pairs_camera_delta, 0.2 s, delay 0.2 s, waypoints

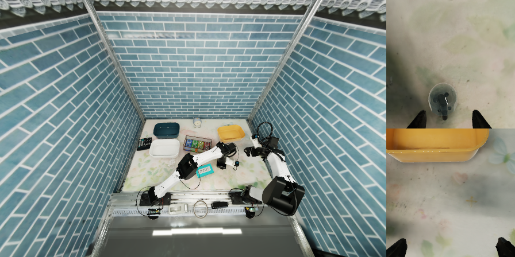R 439 161 850, -11 7 99, 98 -15 11, 93. L 226 287 861, 21 69 70, -31 72 -62, 47. Camera 891, 1 -63 -77

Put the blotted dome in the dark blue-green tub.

R: position x=+1 y=+1 z=+0 rotation rx=-0.3 ry=+0.3 rz=+0.5 grip=+1 | L: position x=+6 y=-1 z=+6 rotation rx=+0.8 ry=+1.2 rz=-2.1 grip=+1
